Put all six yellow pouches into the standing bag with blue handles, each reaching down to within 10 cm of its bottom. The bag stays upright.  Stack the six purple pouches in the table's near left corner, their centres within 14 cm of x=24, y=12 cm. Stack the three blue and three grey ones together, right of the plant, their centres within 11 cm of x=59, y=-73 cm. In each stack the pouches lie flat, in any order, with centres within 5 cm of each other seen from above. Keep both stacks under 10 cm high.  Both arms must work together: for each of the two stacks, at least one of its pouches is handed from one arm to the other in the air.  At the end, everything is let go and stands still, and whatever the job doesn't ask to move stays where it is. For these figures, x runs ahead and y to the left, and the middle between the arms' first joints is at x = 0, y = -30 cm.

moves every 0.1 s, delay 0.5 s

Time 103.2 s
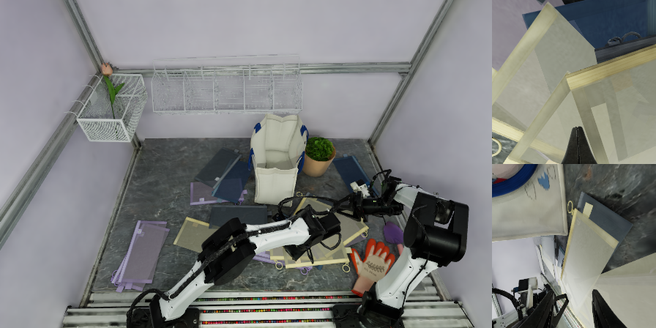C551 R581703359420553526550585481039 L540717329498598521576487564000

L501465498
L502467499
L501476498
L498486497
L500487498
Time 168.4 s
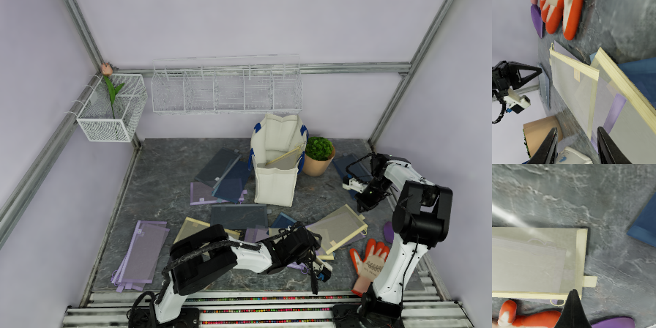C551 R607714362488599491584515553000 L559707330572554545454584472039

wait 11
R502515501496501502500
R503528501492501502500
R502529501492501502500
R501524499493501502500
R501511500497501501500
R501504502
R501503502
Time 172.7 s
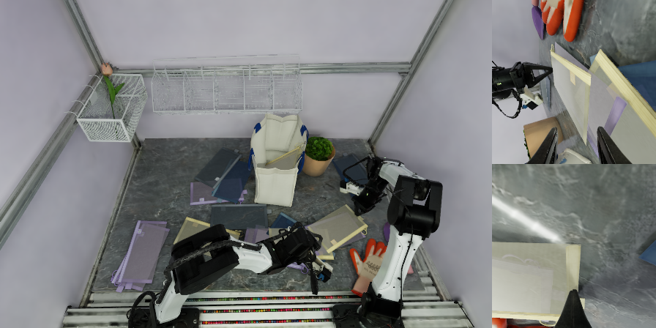C551 R608723362487598483583521552000 L560708330573553544455585473039

R498510497 L501495505
R498510497 L500496505
R498510497 L499498504
R498510497 L499500503
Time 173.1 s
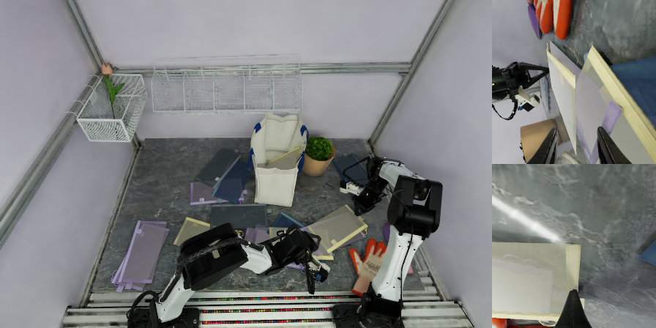C551 R608723362487598483583521552000 L560713332575549545457587476039

R498510497
R498510497
R498510497 L499502500
R498510497 L499502500
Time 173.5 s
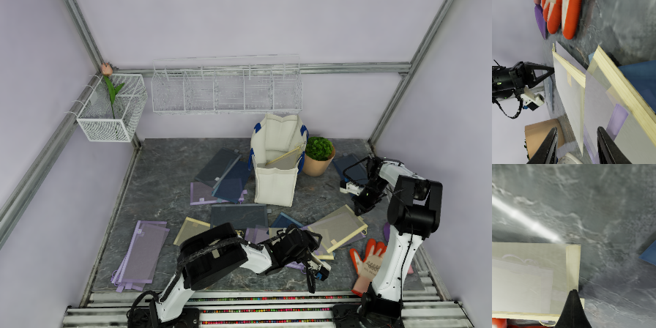C551 R608723362487598483583521552000 L561711333576547545460588477039

R498510497 L499502500
R498510497
R498510497
R498510497
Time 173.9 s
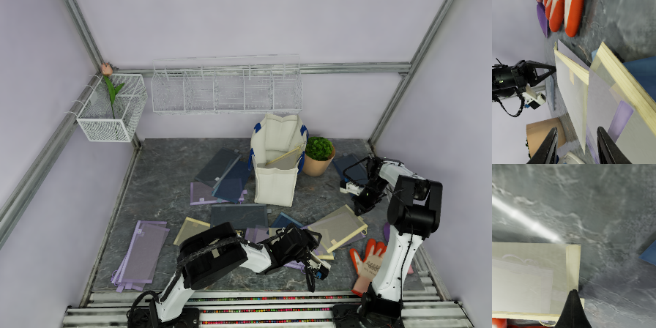C551 R608723362487598483583521552000 L560711333576546545460589477039

R498510497
R498510497 L499502501
R498510497 L498502502
R498510497 L499502502
R498510497 L501500502
R498510497 L505499503
R498510497 L508498504
R498510497 L515497508
R498510497 L522493512
R498510497 L524493514
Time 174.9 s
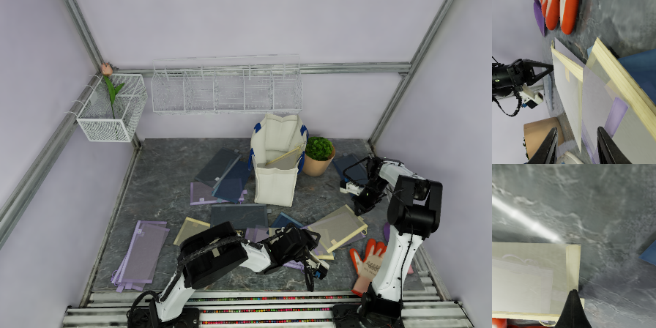C551 R608723362487598483583521552000 L560712334576547545460588476039

R498510497 L523495514
R498510497 L515497509
R498510497 L508499504
R498510497 L504498501
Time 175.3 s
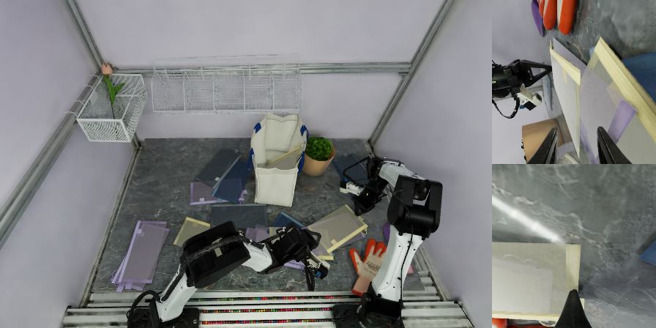C551 R608723362487598483583521552000 L562713335576547545460588477039

R498510497 L504497501
R498510497 L504496501
R498510497 L505491501501500499481
R498510497 L505486502502500497481
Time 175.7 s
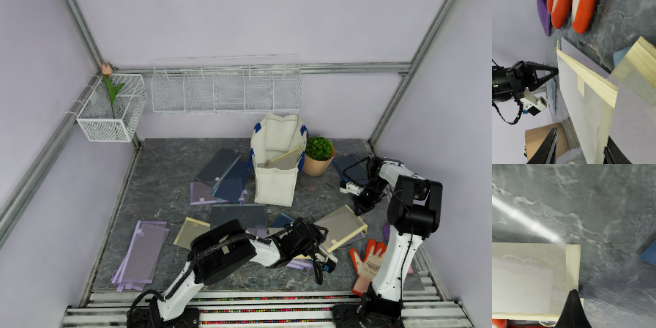C551 R608723362487598483583520552000 L568712339576545546461589477039

R499500498 L505480502503500495476
R500490500 L506473503505500492486
R505477503 L506469503505500491487
R509464504 L506468502505500491492
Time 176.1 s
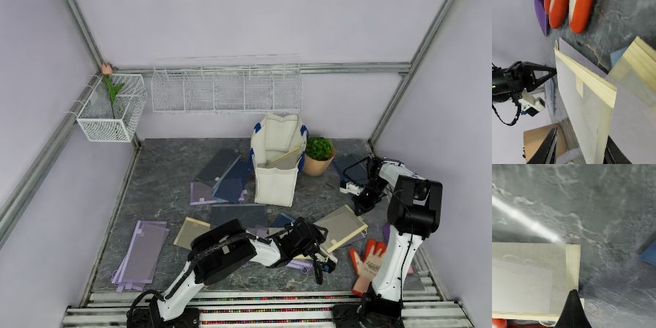C551 R608723362487598483583520552000 L568712339576546545460589477035

R513457504 L502475500503500495495
R515458500497500501500 L499483499
R506462499501506506540 L499472499
R496465499505513511540 L499461499
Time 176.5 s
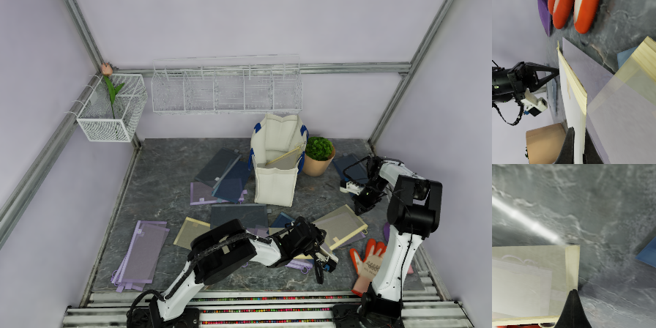C551 R608722363487598483583520552000 L569710339577543546462590478006

R488464503510519515533 L487452497501505496498
R484456510515523517509 L476445496500509492498
R481447514519525518505 L466443495500512490498
R479444517521526519500 L462447493500514489498
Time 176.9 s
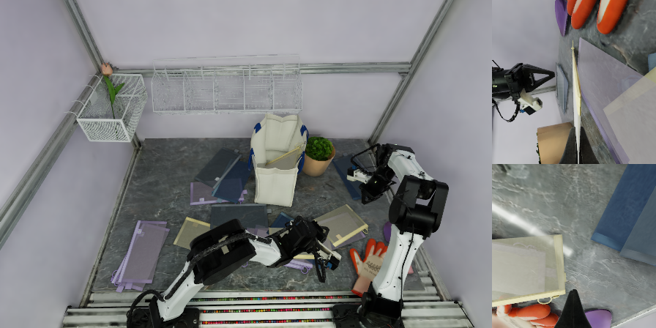C551 R613710369487598488585517550007 L570706340579538547467592480003

R476446517521526521500 L464451488500516488498
R473448516520525523500 L465454483501517488498
R468450512518524526500 L465453482502517487498
R464448510517523527500 L465450481503516486498
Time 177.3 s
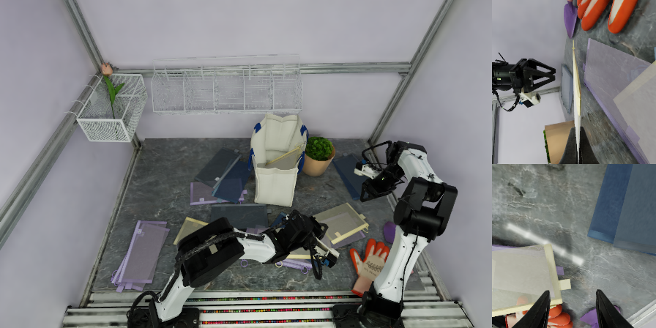C551 R612704371474597497590525536047 L565697340582538543467593481002

R459448504516521530500 L464450482503515486498
R455447500515520531500 L463451481504514486498
R451447494514517534500 L462454482504513487498
R448446491513514535500 L461457482504513487498
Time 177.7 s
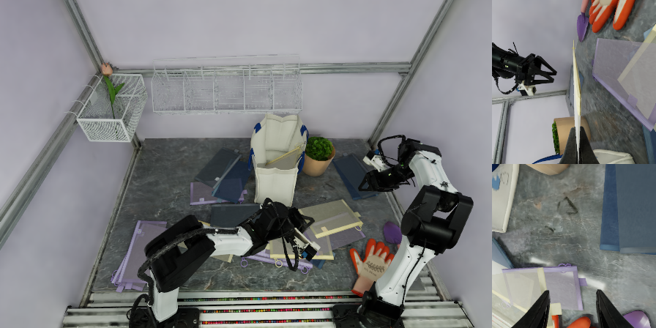C551 R607692374460589521591537518047 L552687340589533533472594481002

R446445485511510536500 L460459484504511488498
R446445480510507537500 L458461485504510489498
R449444473508503538500 L458463487504508490498
R450444466506500538500 L457465489503507491498
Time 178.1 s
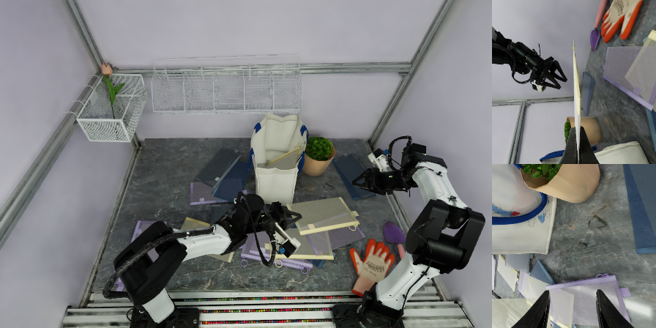C551 R596683372445574539581559501047 L539676337595523523481597484002

R452443458504496537500 L457470492502505492498
R453445450503492537500 L456474494501505493498
R459449448502489532500 L460480497501504495498
R464454447501486528500 L464483499501504496498
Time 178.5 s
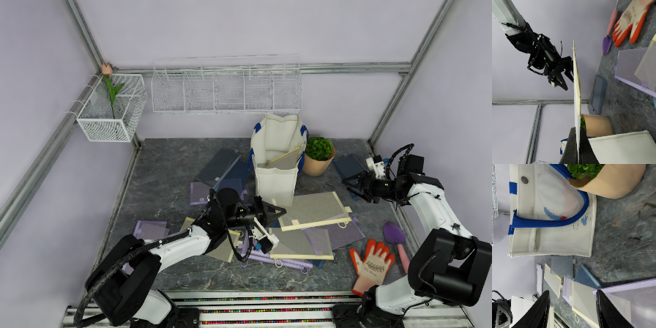C551 R580674364431551551556582494047 L525666337598512517490599489002

R473461457501487520500 L476486498501504497498
R479470463501488514500 L485486498500505497498
R487477477503491508500 L494487495501504497498
R492484486504494504500 L498488495501503498498
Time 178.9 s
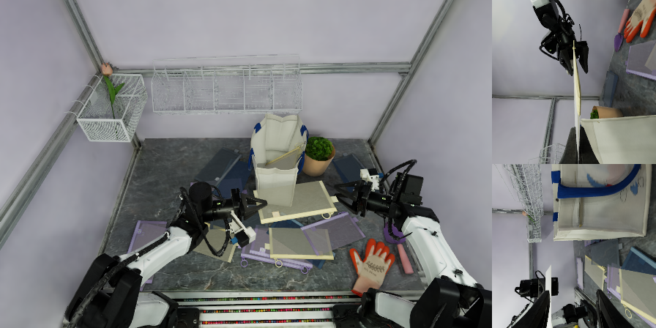C551 R566663351417525551523597491047 L511657339598504517497600493002

R495488491505496502500 L500490497
R496491493506497500500 L500491498
R496492493506498500500 L499492499
R496492493507498499500 L499492499
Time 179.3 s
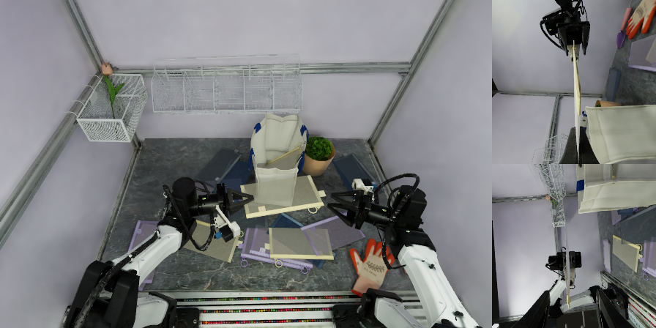C551 R559655339410508542503599488047 L502655341599502515499600494002

R497493494506498499500 L499493499
R499494496505499499500 L499494499
R500497499 L499496499
R500499500 L499497499
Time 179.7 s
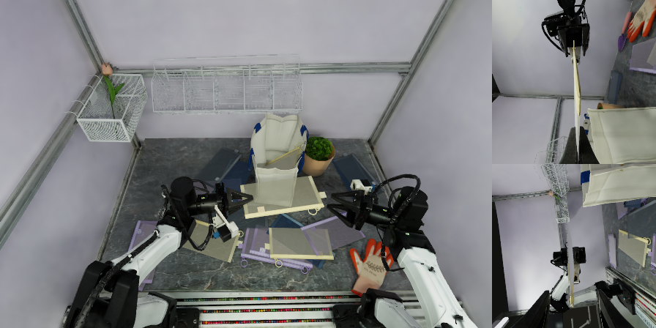C551 R558654338408505540500599487047 L502654340599501513500600494002

hold
hold
hold
hold
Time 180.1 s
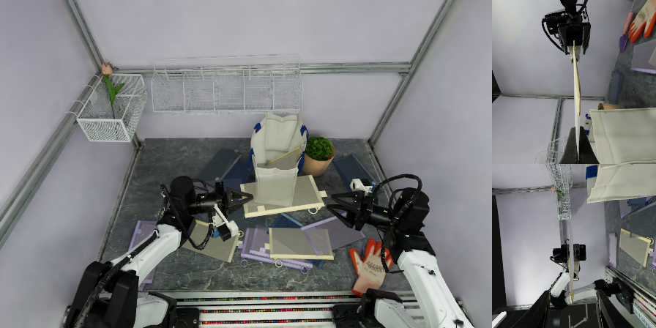C551 R557652336408504538500600491047 L502653340599500513500600494002

hold
R482501506500499500500
R465502512500498501500
R459503517499499501482
R466502523498504501482
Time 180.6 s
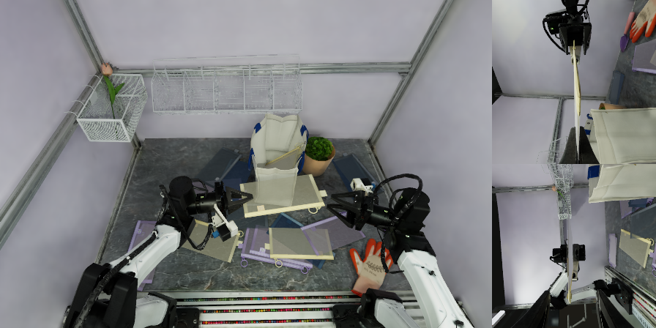C551 R557652336408503538501600493047 L502652340599500513501600494002

R484499522499508501474
R497496517500508501484
R504495513500507501477
R504497510499505501485
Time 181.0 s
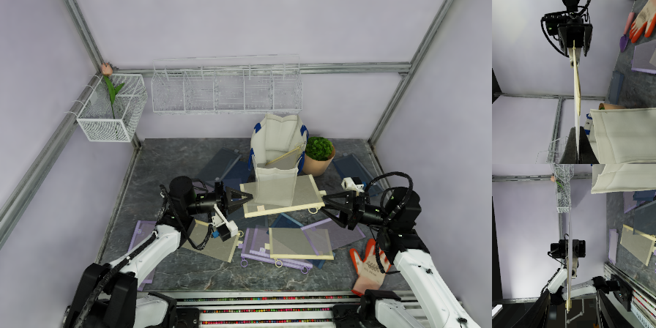C551 R549652335405503531502600494044 L502652340599500513501600494002

R503499508498504501500 L501498499
R503499508498504500500 L501498499
R503499508498504500500 L501498500
R503499508498504500500 L501498499
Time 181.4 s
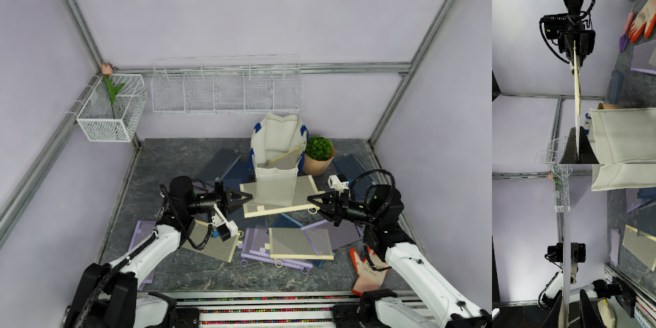C551 R542653338405503532502600494010 L502653340599501513500600493002

R502499507498504500498 L501498500
R502499507498504500498
R502500507499504500498 L500499500501500499538
R502500506499503500498 L500499499500500500538
R501501503 L500501499499501500525
R499498496 L500503499
R498496494502496500498 L500504500
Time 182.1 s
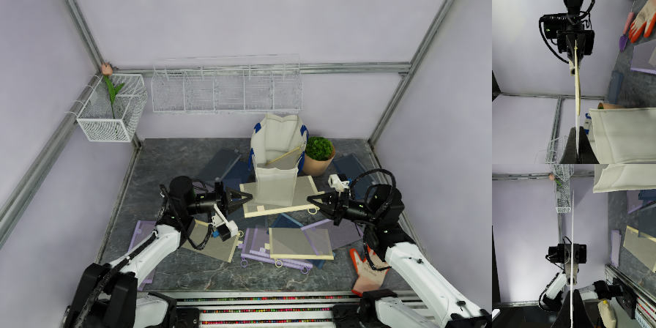C551 R542652339405503533501600494003 L502652340599501514500600494002

R498496493502496500498 L501504500
R498497493502496500498 L491504495
R498498494502497500498 L481504490
R498494518501506496498 L467504483
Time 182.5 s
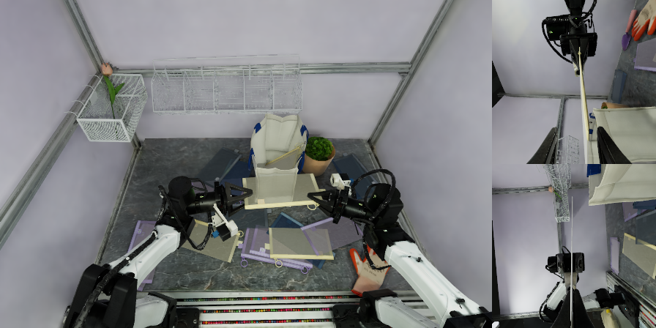C551 R543654342408505539501600491003 L502651340599499514501600496039

R499489543501515492498 L459507476
R497482561503523488498 L490517485489493503500
R496484567502528484498 L524526496481487504500
R499488558502529481498 L547534505475480507500
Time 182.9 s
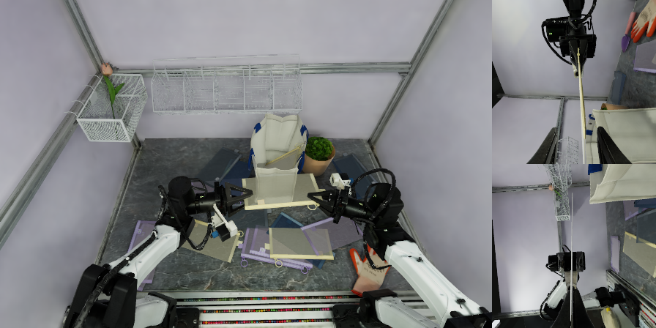C551 R543653342407504538501600491003 L501651339599499513501600496039

R504489551503530478498 L547542515472471511500
R508490541503529475498 L537544521472465515500
R509490534502528473498 L531540521475462517500
R506487528500526471498 L526537519478460519500
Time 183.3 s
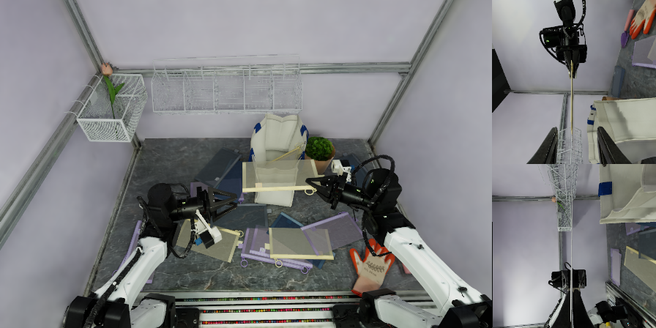C551 R541645353412508547506600495003 L493649334599499516502600497039

R504485524499525469498 L523539515479460520500
R503486518499522467498 L517542509481459521500
R505490512499521465498 L513543504483459521500
R509496506499518463498 L509545497486458521500
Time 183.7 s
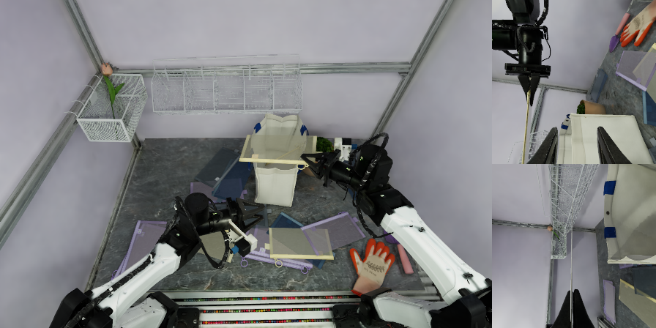C551 R539635366428517567523597499003 L511658331595513529495596472039

R511498502500516462498 L506545493489458521500
R513502499500514461498 L503548487494457521500
R514504498500513461498 L501549483498457521500
R514507497499511460498 L497554477503457520500
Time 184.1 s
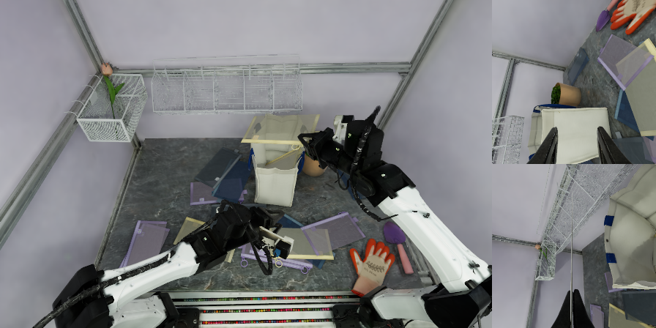C551 R536621372447528580545589499003 L525666329579538549489586451039

R514509497499510460498 L493557474507457519500
R514512497499509462498 L486556475512461517500
R513514498498509464498 L481552478515465515500
R512514499498508470498 L475538485516473512500
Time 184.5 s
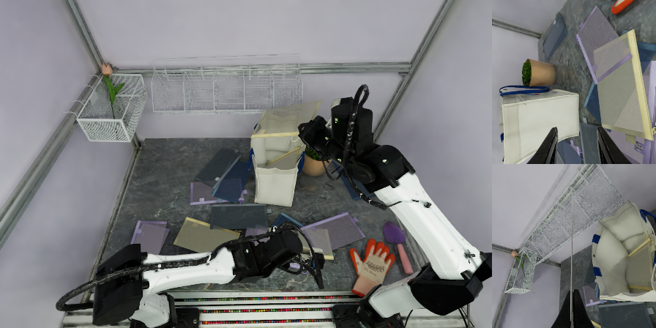C551 R535613372467537587569572496003 L535680322550559563490576436039

R510512500498507475498 L476526491516479509500
R508512500498505482498 L477509499513487507500
R506510501499504488498 L482499504510492505500
R504509502499504492498 L485495506508497505500
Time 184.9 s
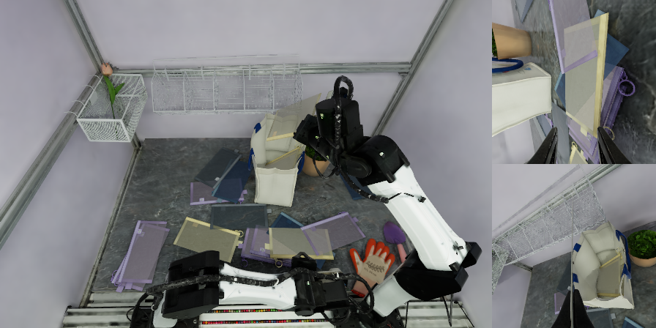C551 R536611370484542589588547493003 L541699310515565575499575434039

R502508502499503494498 L490496505507499505500
R501508502499503495498 L492497505507500506500
R500508502499503495498 L492498505506501506500
R499507502499502496498 L494499503505501506500
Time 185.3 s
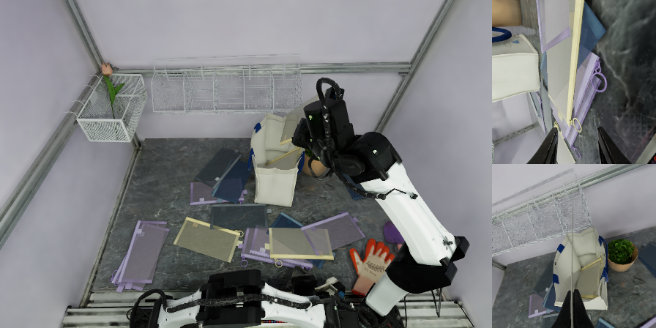C551 R538612370496544589595529490003 L538709305495559580507580441039

R499506502499501497498 L496502502503501505500
R500503501 L497503501502501504500
L499502500
hold
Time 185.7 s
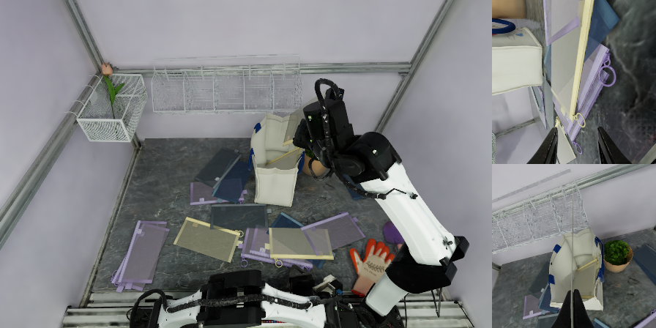C551 R539612370498545589596526489003 L536708306493557582509582444039

hold
hold
R500506510498500500498 L504501501498503501500
R500512520497499501498 L508502503497505501500
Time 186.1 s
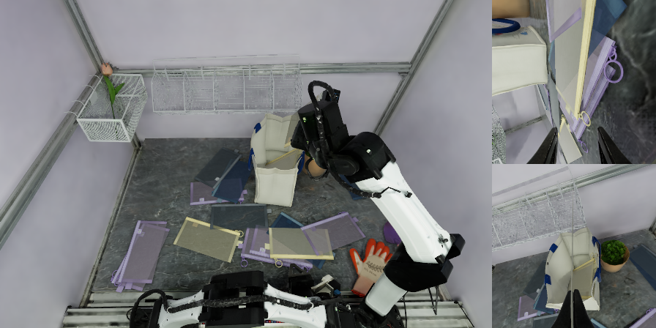C551 R539614370501545589596523487003 L535708307491553584505585447039

R497526533492498501498 L514503506495509502500
R494538541489496503498 L518503509493511502500
R487547539487494504498 L521500511492513502500
R483553532485493505498 L523495513491514500500
R480554525485492506498 L523490514490515498500
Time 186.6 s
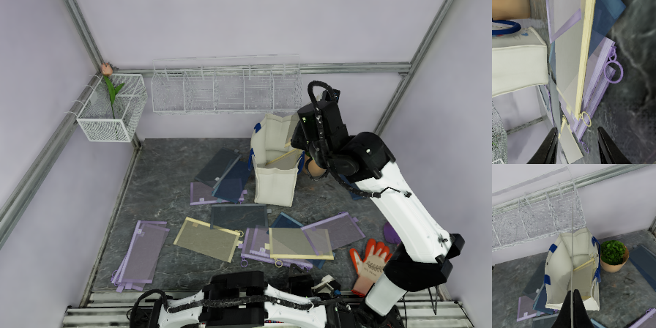C551 R539614371501546589597522487003 L536708307491553584504585447039

R479557523484492507498 L524487513490516497500
R479561520483493507498 L524487512491517496500
R480562519483494507498 L524487512492518495500
R481559516485495507498 L522487511492518495500
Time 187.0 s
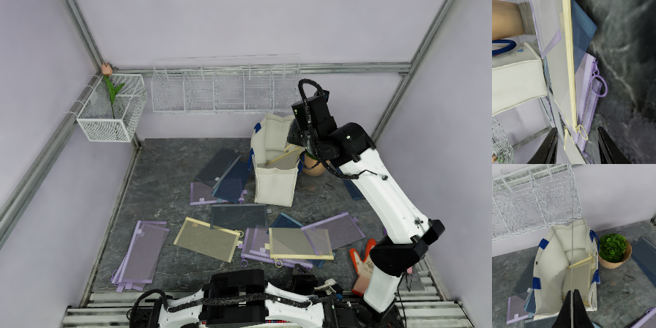C551 R539627383502556583597519484003 L539711308497556583492583444039

R482554513486496508498 L522484511493519494500
R485541510489497508498 L522482512494519492500
R489532508491498506498 L522480512494519492500
R494521505494499505498 L522480512495520491500
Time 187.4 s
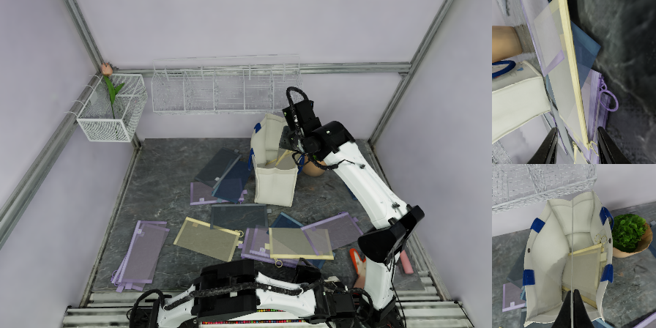C551 R535645389497570572597518487003 L543711312506561579481578441039

R498514503496500503498 L523479512495520490500
R501508502497501503524 L521479511496521490500
R501507502498501502524 L522478511497521489500
R502502498498501502517 L521477511498521488500
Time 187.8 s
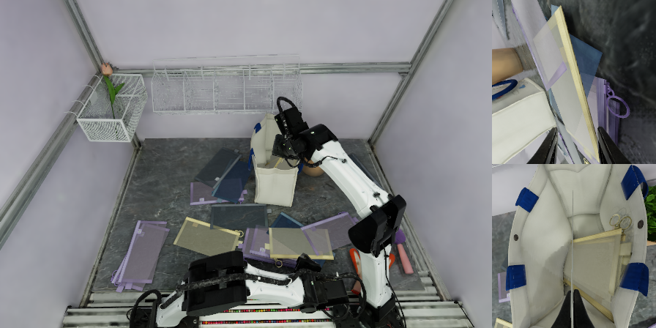C551 R530660393491578561597520488003 L545710316517566573469574440039

R502498494498501502500 L521477511499521487500
R504480483498501502500 L521476510499521487500
R506462472 L521476510500521486500
R530467468496495499474 L520475509501522486500
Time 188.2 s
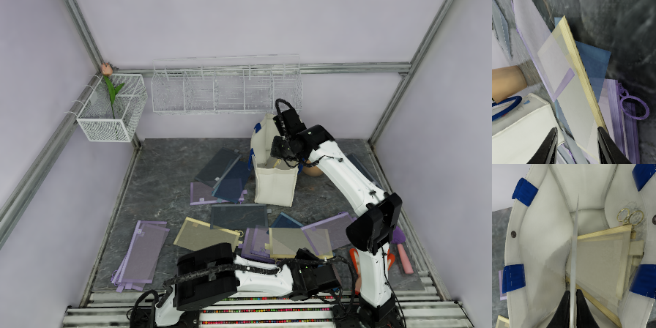C551 R529663393489580559597522489017 L547709320528569567460572443039

R553478468494488496474 L519475509501522485500
R569501465490482493491 L519476509502522485500
R577512471490480492500 L519475509503522485500
R566524473491476493500 L518476508503522484500
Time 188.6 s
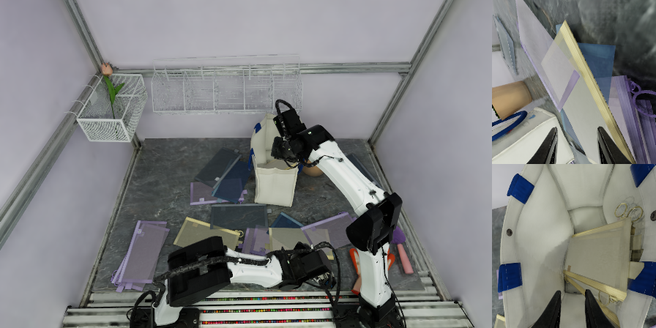C551 R530663392490581558597521488025 L548709323539570560453571448039

R553531475492472494500 L517475507504523484500
R545537478493471496500 L516475506504523484500
R541538481495471497500 L515475506505523484500
R540539480497471498500 L515476504505522484500
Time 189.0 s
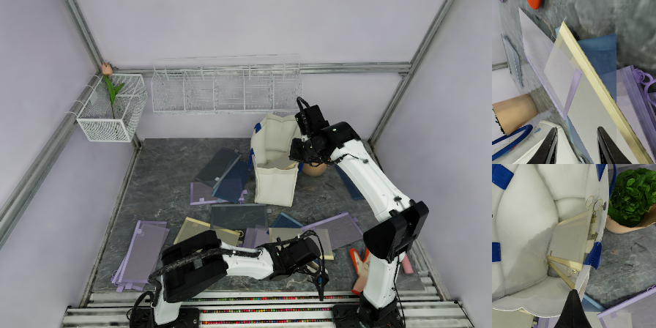C551 R547660384491586550599515493000 L548710327550569553447572455039

R540539479498472499500 L513478503505521484500
R537539478499472500500 L513479501505518485500
R536540478500472500500 L512480500504515487500
R534541476500473501500 L512481498504512488500
